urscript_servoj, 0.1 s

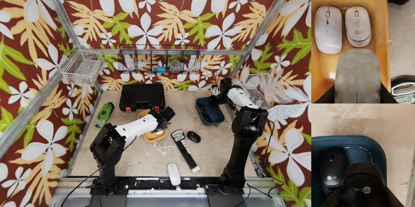R joints -10 130 115 -53 -2 -16, 525 -387 97, 36 -3 -93, 9 -99 7, 60. L joints -46 108 80 -48 -18 -63, 319 49 95, 38 4 -92, 30 -95 9, 56. Camera -46 63 795, 63 0 -78, 0 -100 0
servoj([-0.1746, 2.2720, 2.0152, -0.9324, -0.0283, -0.2766]) # right
rq_move(95) # right
servoj([-0.8037, 1.8765, 1.4029, -0.8406, -0.3068, -1.0970]) # left
rq_move(106) # left

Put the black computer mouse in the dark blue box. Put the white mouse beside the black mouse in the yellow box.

servoj([-0.1588, 2.2788, 2.0357, -0.8892, -0.0566, -0.2755]) # right
rq_move(110) # right
servoj([-0.8078, 1.8474, 1.3876, -0.8203, -0.3572, -1.1157]) # left
rq_move(120) # left
